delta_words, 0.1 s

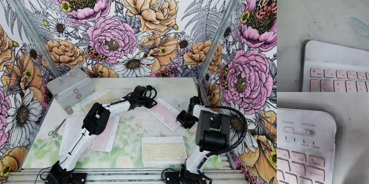R 264 857 467, -24 94 23, 65 33 -68, 39. L 106 854 629, 76 56 33, 61 -41 -68, 41. Camera 877, 0 76 65, 100 0 0

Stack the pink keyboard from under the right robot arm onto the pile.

R right 0 open 1 L right 6 down 1 near 13 tipnear 2 close 1
